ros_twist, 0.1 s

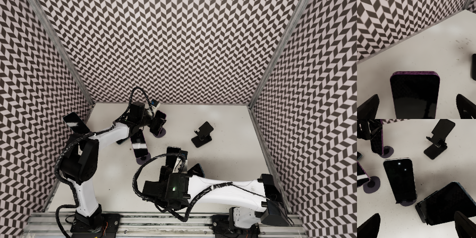R 162 -58 214, 74 -9 -67, -17 -98 -6, 98. L 498 67 151, 67 -51 -54, -61 -79 0, 98. Camera -96 -47 869, 63 0 -78, 1 -100 1

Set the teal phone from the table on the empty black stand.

right_twist: {linear: {x: 0.000, y: 0.000, z: 0.000}, angular: {x: 0.00, y: 0.00, z: 0.00}}
right_gripper: {position: 0.098}
left_twist: {linear: {x: 0.011, y: 0.065, z: 0.032}, angular: {x: 0.05, y: 0.10, z: -0.05}}
left_gripper: {position: 0.098}
